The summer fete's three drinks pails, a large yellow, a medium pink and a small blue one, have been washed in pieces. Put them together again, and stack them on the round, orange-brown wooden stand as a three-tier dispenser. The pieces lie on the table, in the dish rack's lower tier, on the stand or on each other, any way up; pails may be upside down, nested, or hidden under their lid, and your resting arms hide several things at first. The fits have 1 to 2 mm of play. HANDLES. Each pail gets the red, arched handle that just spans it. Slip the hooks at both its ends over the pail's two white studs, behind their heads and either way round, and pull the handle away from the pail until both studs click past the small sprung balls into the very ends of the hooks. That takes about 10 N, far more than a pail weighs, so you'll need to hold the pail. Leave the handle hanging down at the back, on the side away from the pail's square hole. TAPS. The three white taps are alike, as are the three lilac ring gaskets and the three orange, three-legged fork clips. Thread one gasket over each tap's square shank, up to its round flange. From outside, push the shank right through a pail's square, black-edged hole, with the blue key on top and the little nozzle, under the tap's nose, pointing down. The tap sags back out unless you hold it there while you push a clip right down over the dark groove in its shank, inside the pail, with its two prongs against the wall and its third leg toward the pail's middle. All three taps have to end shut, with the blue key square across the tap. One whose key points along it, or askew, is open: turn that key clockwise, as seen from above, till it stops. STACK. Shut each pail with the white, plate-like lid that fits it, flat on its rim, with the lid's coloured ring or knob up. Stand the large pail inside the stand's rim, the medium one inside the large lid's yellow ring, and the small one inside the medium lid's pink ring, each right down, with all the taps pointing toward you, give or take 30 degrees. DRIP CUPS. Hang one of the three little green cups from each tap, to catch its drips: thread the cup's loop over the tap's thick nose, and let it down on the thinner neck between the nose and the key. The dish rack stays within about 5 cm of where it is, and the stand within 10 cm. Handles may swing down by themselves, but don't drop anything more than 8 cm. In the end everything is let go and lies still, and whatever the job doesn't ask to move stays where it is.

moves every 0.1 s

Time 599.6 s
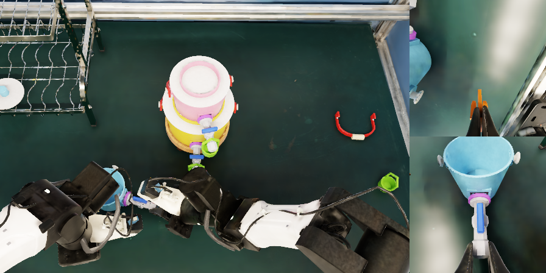C565 R482710306425563520528502596018 L452701284499600499521499402004

L500497500
hold
hold
hold
hold
L496494495500494500496
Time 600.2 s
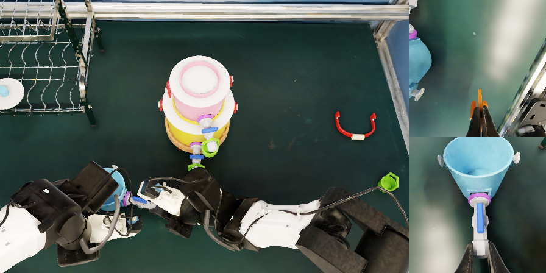C565 R482710306425563520528502596018 L451701284499600499521499402004

L492488490499488500496
L487484485499481500496
L485484483498476500496
L485486483497472501496
L486488484496470501496
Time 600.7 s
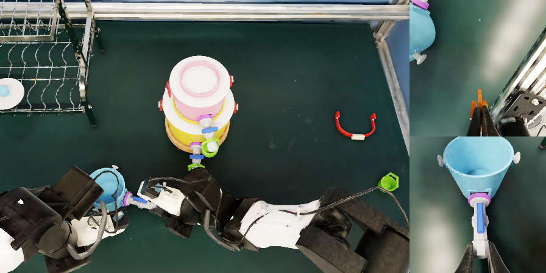C565 R482710306425563520528502596018 L448695280500600501539500408004

L489489487496470501496
L491490490497469500496
L494490493497469500496
L496490495497469500496
L498490497497469499496
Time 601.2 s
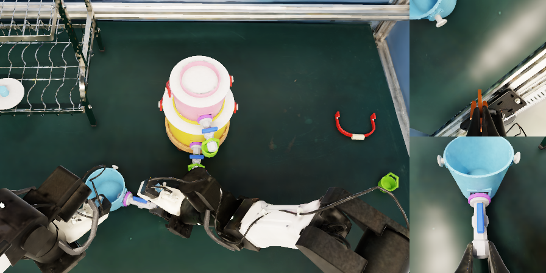C565 R482710306425563520528502596018 L444690277499600499571500430004

L499491499497469499496
L501492501497469499496
L502492502497469499496
L504492504497469500496
L504493506497469500496
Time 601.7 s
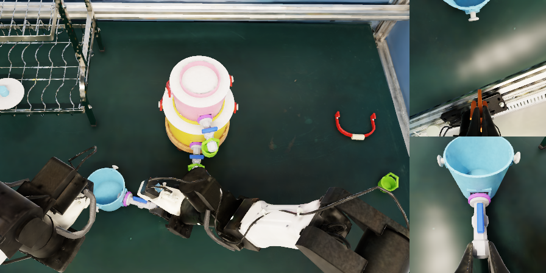C565 R482710306425563520528502596018 L445686279500600499591499459004

L505494508497469500496
L505495510497469500496
L506495512497469500496
L507496513498469499496
L508496515498469499496
